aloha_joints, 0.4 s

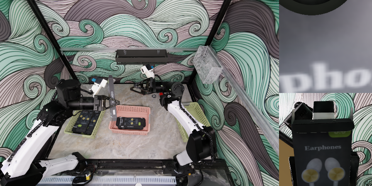R joints 20 87 73 61 -76 103, 253 -37 473, -18 97 18, 53 25 -81, 91. L joints -32 65 88 -40 47 -42, 177 42 451, 15 -97 -21, -54 -26 80, 70. Camera -133 -66 883, 65 1 -76, 0 -100 -1
[-0.563, 1.142, 1.529, -0.701, 0.817, -0.738, 0.74, 0.349, 1.515, 1.282, 1.065, -1.325, 1.798, 0.97]

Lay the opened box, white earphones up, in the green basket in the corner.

[-0.563, 1.142, 1.529, -0.701, 0.816, -0.738, 0.70, 0.634, 1.425, 1.166, 0.820, -0.926, 1.476, 0.98]
